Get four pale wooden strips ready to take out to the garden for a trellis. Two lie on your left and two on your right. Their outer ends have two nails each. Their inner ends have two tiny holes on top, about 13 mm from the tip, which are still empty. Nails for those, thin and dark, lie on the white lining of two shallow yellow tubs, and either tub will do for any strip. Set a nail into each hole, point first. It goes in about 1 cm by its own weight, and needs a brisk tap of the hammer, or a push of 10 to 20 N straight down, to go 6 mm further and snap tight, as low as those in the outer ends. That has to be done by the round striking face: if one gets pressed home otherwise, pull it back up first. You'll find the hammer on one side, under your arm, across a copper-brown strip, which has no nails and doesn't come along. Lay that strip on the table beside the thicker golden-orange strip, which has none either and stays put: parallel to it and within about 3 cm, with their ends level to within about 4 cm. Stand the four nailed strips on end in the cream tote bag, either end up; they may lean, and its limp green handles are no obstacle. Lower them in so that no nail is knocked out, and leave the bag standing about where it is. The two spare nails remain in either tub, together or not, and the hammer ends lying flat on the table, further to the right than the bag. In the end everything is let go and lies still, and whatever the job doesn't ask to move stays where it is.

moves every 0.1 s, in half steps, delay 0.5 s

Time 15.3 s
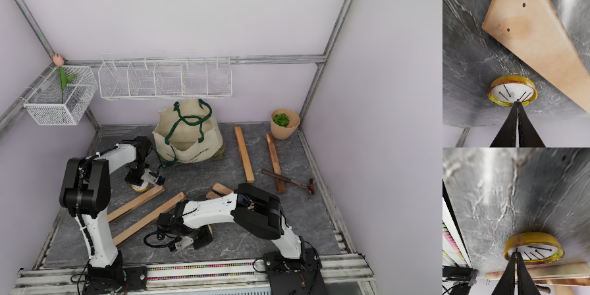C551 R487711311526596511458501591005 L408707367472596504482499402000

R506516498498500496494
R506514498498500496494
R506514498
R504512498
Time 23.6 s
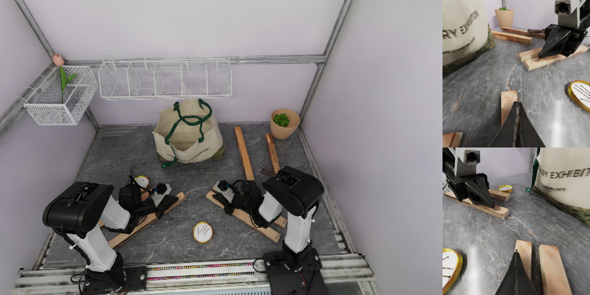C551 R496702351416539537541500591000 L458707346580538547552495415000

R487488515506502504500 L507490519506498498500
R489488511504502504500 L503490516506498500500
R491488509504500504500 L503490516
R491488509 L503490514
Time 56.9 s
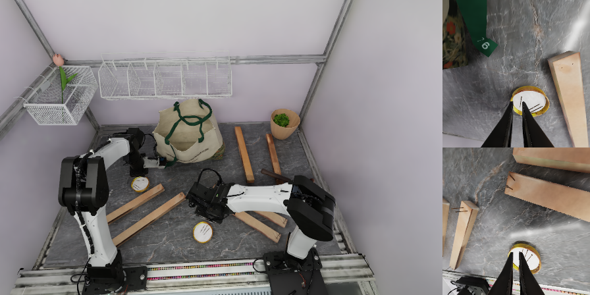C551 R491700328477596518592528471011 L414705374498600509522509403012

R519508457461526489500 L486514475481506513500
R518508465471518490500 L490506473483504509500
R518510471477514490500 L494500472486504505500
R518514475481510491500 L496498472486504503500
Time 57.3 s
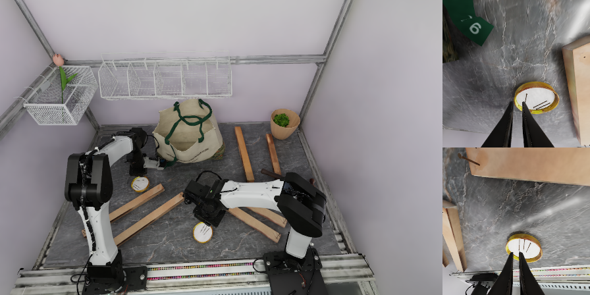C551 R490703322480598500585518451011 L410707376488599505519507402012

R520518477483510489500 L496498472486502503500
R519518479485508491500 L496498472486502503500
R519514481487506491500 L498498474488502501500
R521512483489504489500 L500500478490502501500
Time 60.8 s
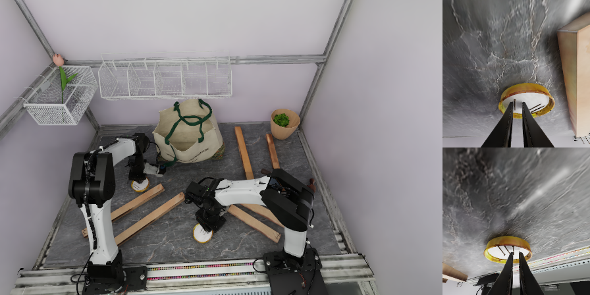C551 R493709315484596478577498436011 L408712370482598496516498401012

R500508498 L500498506
R500504500 L500498506
L502498506
L502498504
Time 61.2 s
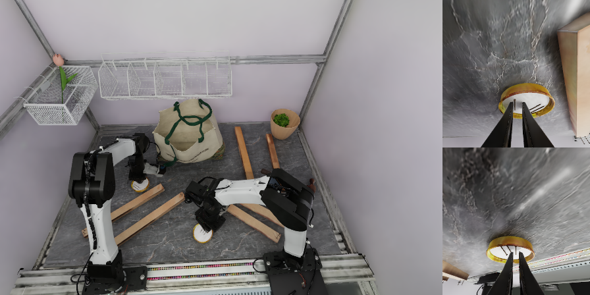C551 R492709315483596478577499437011 L408712370482598496516498401012

hold
hold
hold
hold
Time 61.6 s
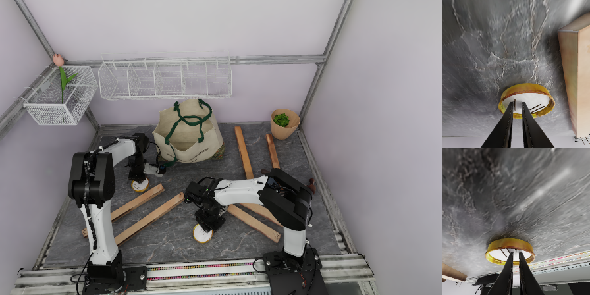C551 R492710315484596478578499438011 L408712371482598496516499401012

hold
R504510498 L500508502
R506522498 L500516504
R504520498 L500516504
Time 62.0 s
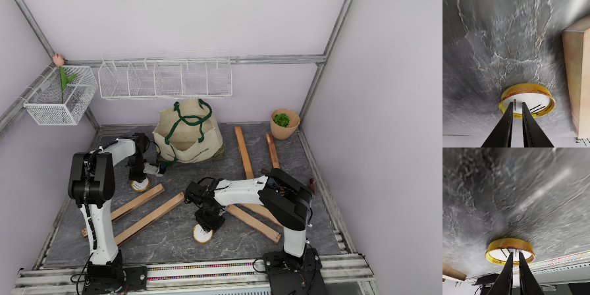C551 R492710315484596478578499438011 L408712371482598497516500401012

R500512502 L500516502
R500510502502500498496 L500516500498500500496
R502510502 L500516500
R502510502 L500516500
R502510500 L500516498
R504510500502500498494 L500516496496502500494
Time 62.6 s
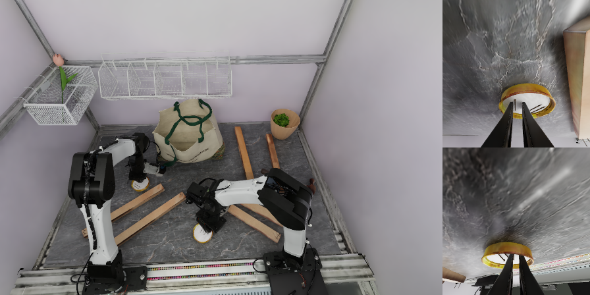C551 R493711315484596477578498438011 L408712371482598498516501401012

R504510500502500498494 L500516496496502500494
R506510500 L502516496
R506510500 L502516496
R508510501 L500516494
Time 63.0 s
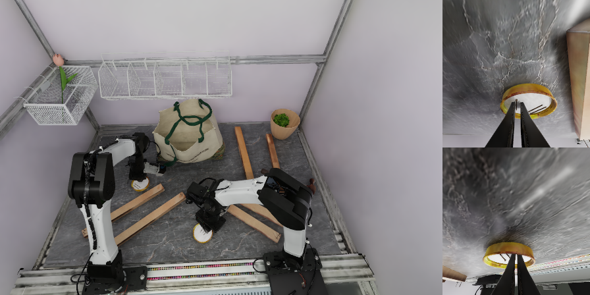C551 R493711315483596477578499438006 L408712372482598499516501401007

R508488501 L500492496
R508464499 L500470496
R504466500 L500470496
R504466500 L500470498
R498468502 L500472496
R492468503 L502474496
R490468503 L502474498
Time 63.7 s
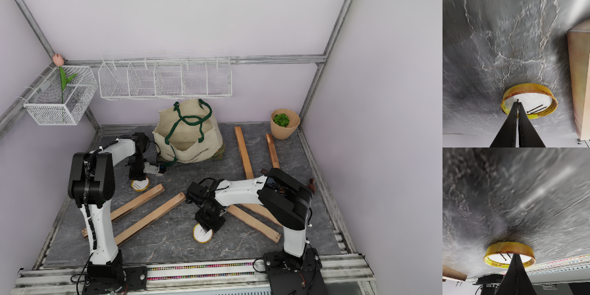C551 R492711315482596477578499438000 L408712372482598499516502401000

R488468505504500506500 L500474498
R488470503504500506500 L500476498
R492476501 L500482496
R496486500 L502486498
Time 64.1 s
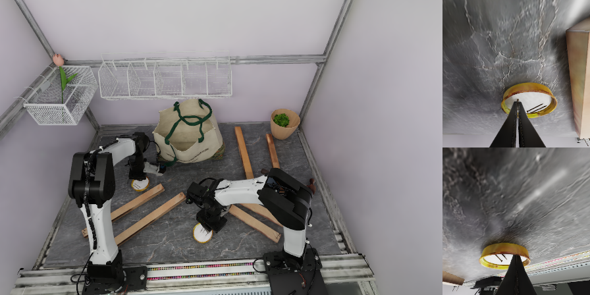C551 R494711314486596477578496438000 L408712372482598498515501401000

L502488500
L502490504
L500492504
L500492504
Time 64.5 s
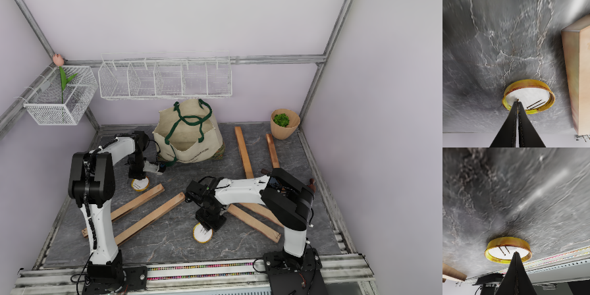C551 R493708315485596478578498438000 L408710372482598497515500401000

L500492504
L500492504
L500494504
hold
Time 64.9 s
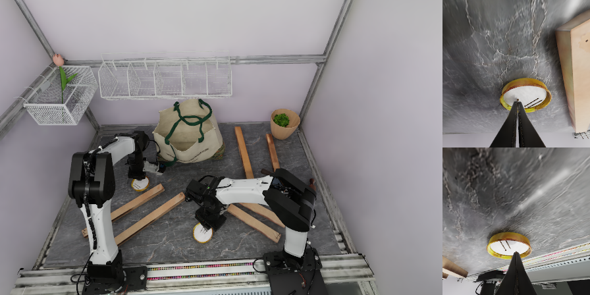C551 R493707315484596478578499438000 L408709371482598496515499401000

hold
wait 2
R503484510510492501500 L504484496503496488500
R509466521520486501500 L511464491508494478500
R514462531532476502500 L513458485513492465500
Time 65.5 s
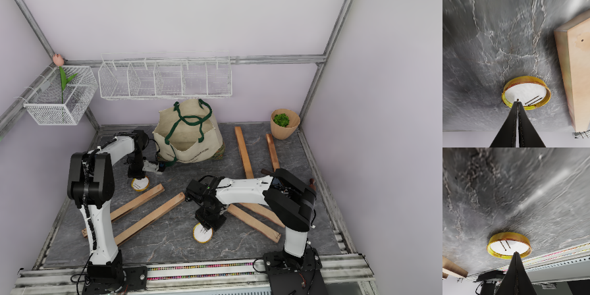C551 R493707315484596478578499438000 L408708372482598497515500401001

R519462537540468505500 L516462477513490457500
R525472540544464503500 L520480471513490453500
R529484542544462501500 L526492476511490451500
R533492542546462499500 L530496478514492449500
R529492544546460499500 L531490486518492447500
R525490548548460501500 L531488486520492445500
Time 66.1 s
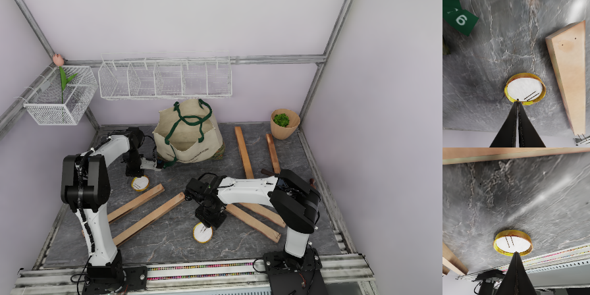C551 R493703318483598486581506442000 L409703371492600503518504402001

R519488549550460502500 L533486490520492445500
R518490551552462502500 L533486490520492445500
R518488553552462504500 L533488490520492445500
R516488555552462504500 L533488488520492443500
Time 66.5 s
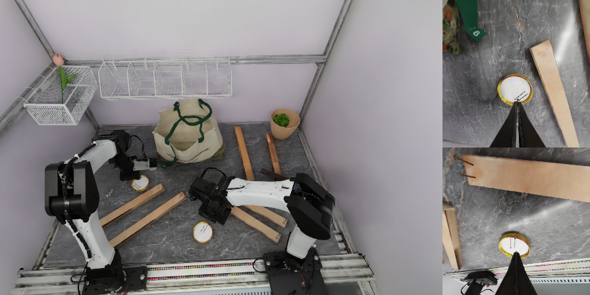C551 R497699323483598503589517459000 L411700366514599509525505403000

R514486557552462506500 L533486490522492443500
R510484559552462506500 L531484490524492444500
R510484557554462506500 L531484492524490444500
R508482557554460506500 L529482492524490444500
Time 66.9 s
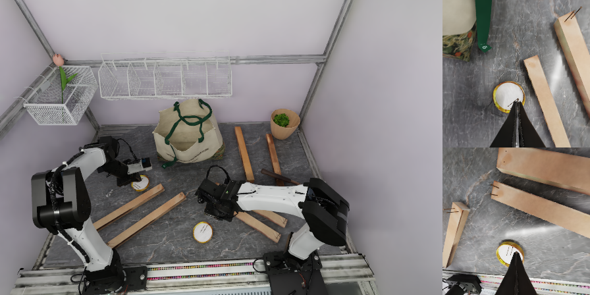C551 R501698329479596521595525480000 L414699363537591519532506406000

R506482557556460506500 L528482494524490444500
R504480558556462506500 L527482492524490444500
R500478556556460508500 L525482492524490444500
R500474556555460510500 L520482495522490449500
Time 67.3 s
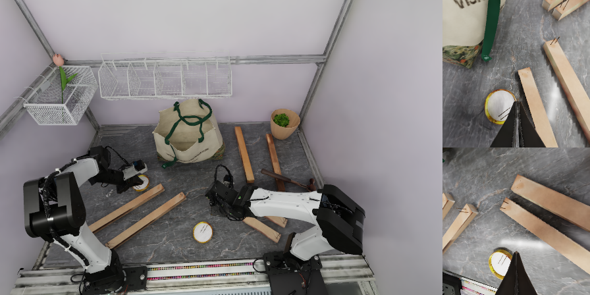C551 R504697335472589536596529503000 L418699359557577528539505408000

R498472554555458510500 L516482499519492457500
R493470550557456512500 L514482501517494463500
R491468545557454512500 L510486499514494465500
R489466543557454514500 L512494499510494469500
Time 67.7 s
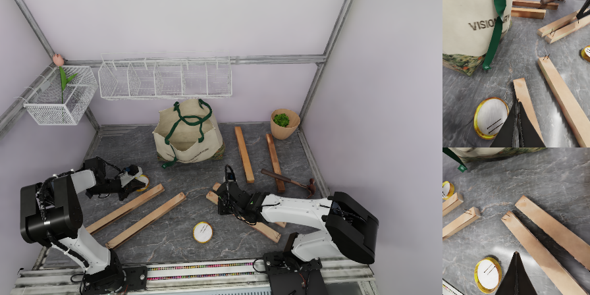C551 R507697342464580548593527526000 L422699356571558538545503411000

R489464543559454514500 L512502501508496472500
R487468541559452512500 L514508503508496476500
R487468537561450512500 L514514505506498476500
R482470535557456512500 L516522503501498480500
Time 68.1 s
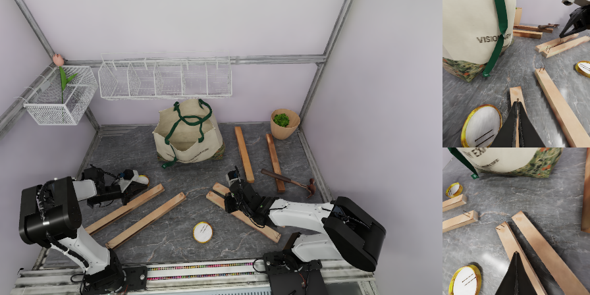C551 R511697349455568557587520545000 L425698355579541546550501413000

R476472528551460514500 L514520507501500486500
R473470520545466513500 L512516505501502490500
R475470512535474513500 L510514505501502492500
R477470508529482512500 L510516499497502492500
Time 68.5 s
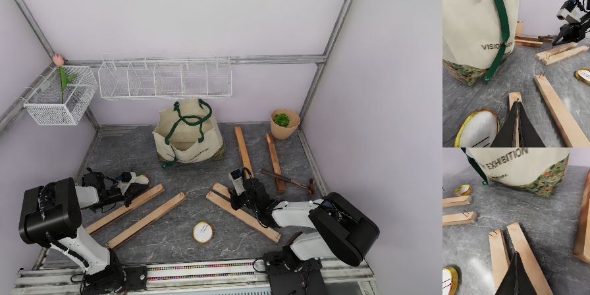C551 R513698356444556561578512561000 L427698355581531550553501415000

R481476507523488510500 L512518497495502492500
R483486507518492507500 L512520495495502492500
R487490509514494507500 L513524493494502494500
R487488509514494507500 L511524493494502494500
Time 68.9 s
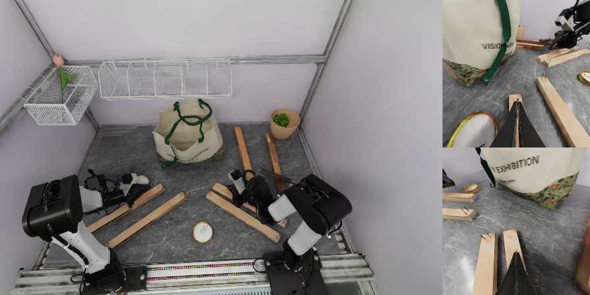C551 R512700361434546559568504573000 L428699356581527552554501416000

R487484507514494507500 L509520493494502494500
R490480503514494507500 L507518492492500493500
R492480501512494505500 L507516490492500493500
R492480499512494505500 L507518490492502493500
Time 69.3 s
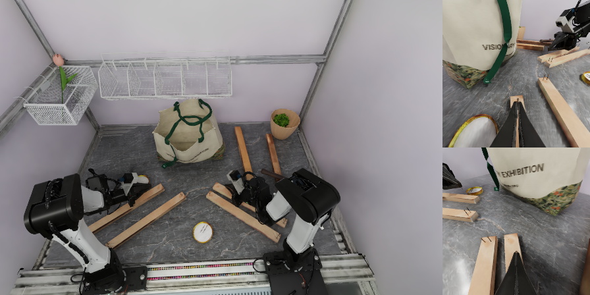C551 R510700362431541559565501576000 L429700358581526552554501416000

R492484499510494505500 L507516490492502493500
R492484499510494505500 L507514492494502496500
R494486500508496503500 L504506494
R496492498506496502500 L504502496
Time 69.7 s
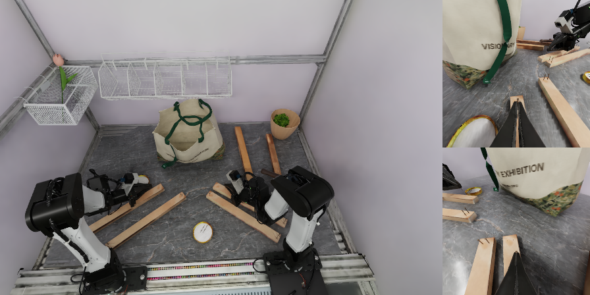C551 R510701363430540560565501576000 L429700358581525552554501416000

R498494498
hold
R502502498
R502504498
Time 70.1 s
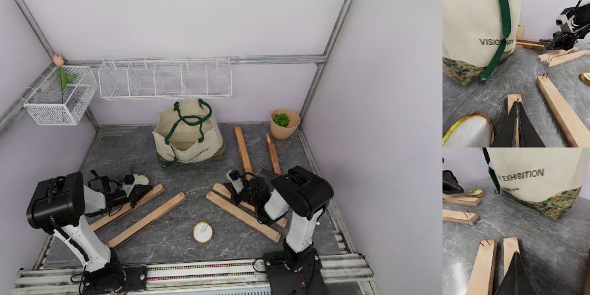C551 R509699363429538560564500577000 L430702357582525551554498416000

R504506498
R504506498
R504506498
R504506498
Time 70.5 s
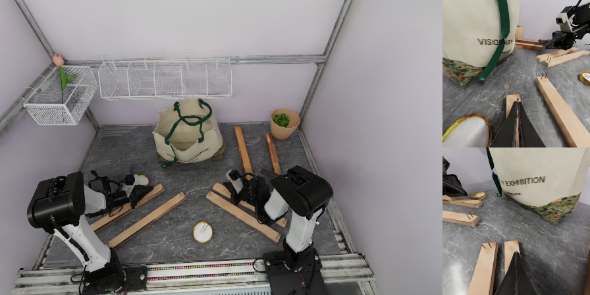C551 R508698363428535559563498578000 L430703356582525551553498415000

R502504498
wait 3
R492504505 L508504505
R483508513 L515508511
R477508518 L521510516
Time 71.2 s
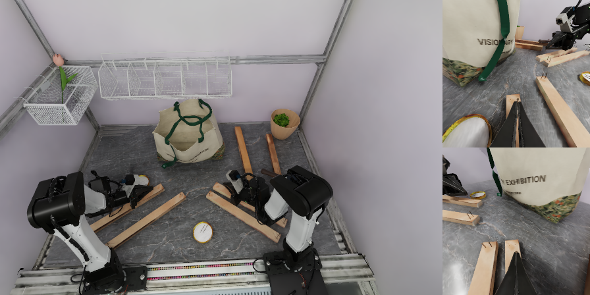C551 R508698363428535559563498578000 L430703356582525551553498415000

R472500522 L517508519
R474492522 L508506523502494502500
R481490517504504502500 L501502520502494504500
R483490517 L499504520502492504500
R481492519 L501504520502494504500
R479494521 L505508520502494504500
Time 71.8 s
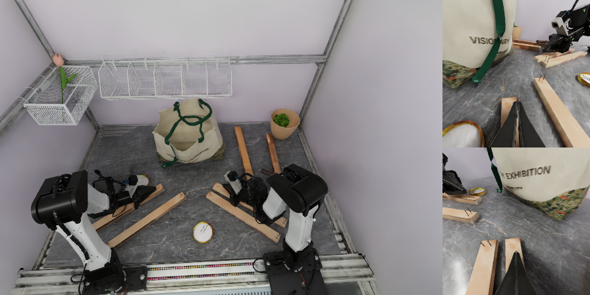C551 R507701363428538558562499578000 L434704356584524548551496414000

R479498519 L505508518502494504500
R485496513 L501506518504494506500
R489494511 L495502516504492506500
R493492510 L493502514502492504500
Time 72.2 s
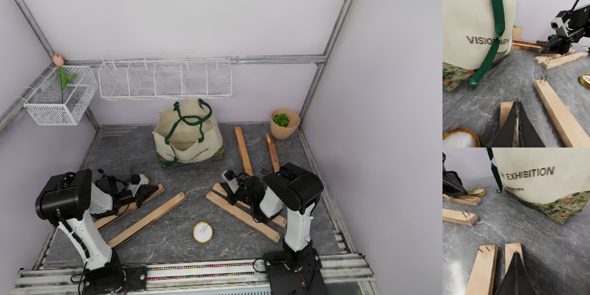C551 R504701364428537558562498578000 L435704358584523548551496414000

R493492510 L493502512502494504500
R493492510 L493502510502494504500
R491492509 L493502510502494504500
R493494508 L493502510502494504500
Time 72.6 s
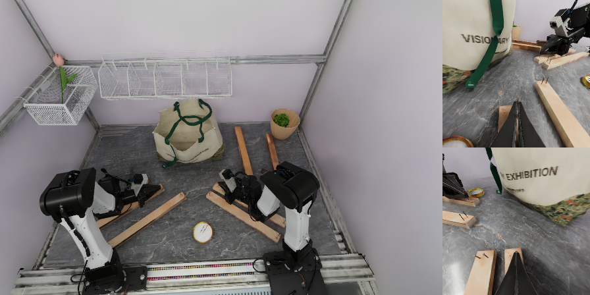C551 R502702366428537558562498578000 L437705359584523548550496414000

R496498504 L496502506
L498502502
hold
hold
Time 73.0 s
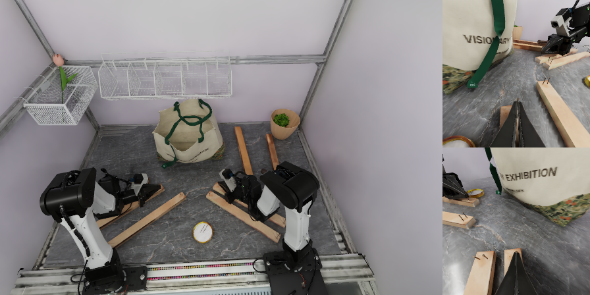C551 R502702366428537559563498578000 L437705359584524549552496414000

hold
hold
R498500498 L500502500
R498502498 L500506500
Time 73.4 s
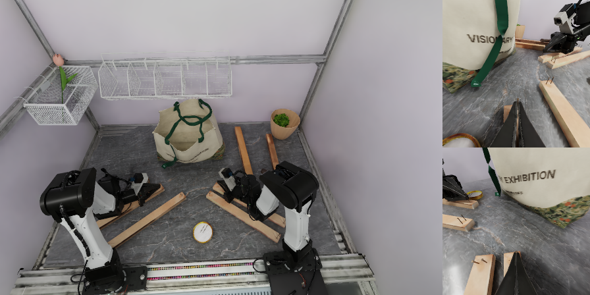C551 R502701367428536559563498577000 L436706360582525551553498416000

R498506498 L500510500
R500510500 L500510500
R500510502 L500510502
R500510500 L500512502
R500506500 L500512502
L498512500
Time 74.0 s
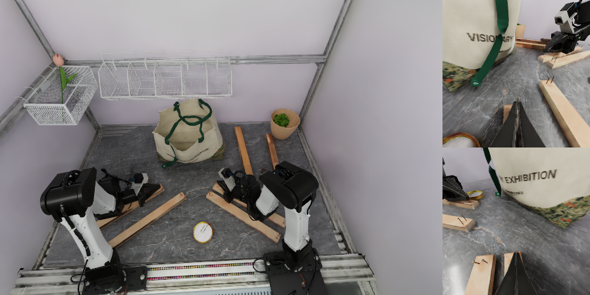C551 R501702367428536559563498578000 L436706360582525551554497416000

R500496500 L498510500
R500494500 L498510500
R500496500 L498512500
L498512500
